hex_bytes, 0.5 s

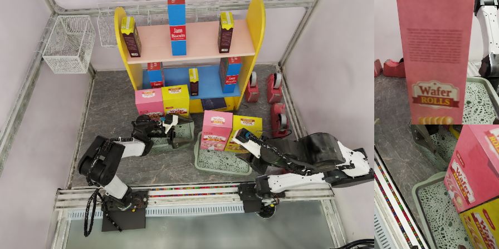R 168 656 242, -59 72 38, 50 -5 87, 31. L -3 783 384, 100 -5 -3, -3 -1 -100, 90. Camera 992, -1 88 47, 100 2 0

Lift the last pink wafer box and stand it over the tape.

800800800800800800AA97FF800804800800800077
